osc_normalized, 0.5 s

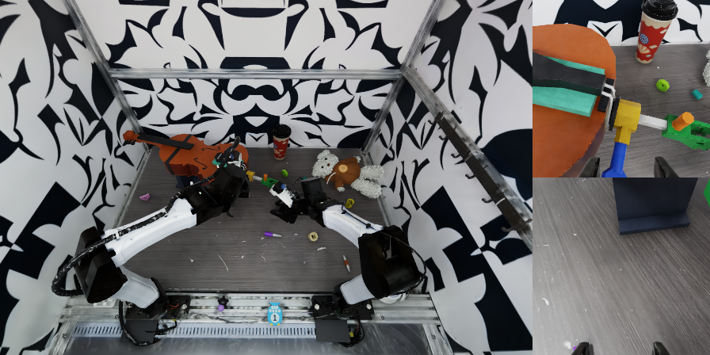R 315 -85 125, 31 74 -59, 89 -44 -8, 36. L 356 39 259, 84 -19 -50, -16 -98 10, 32. Camera -137 -39 897, 61 -1 -79, 0 -100 1

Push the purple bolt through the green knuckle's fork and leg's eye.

[-0.110, 0.045, -0.049, -0.323, 0.077, 0.126, 0.20, -0.034, 0.336, 0.082, -0.126, 0.211, 0.289, 0.26]
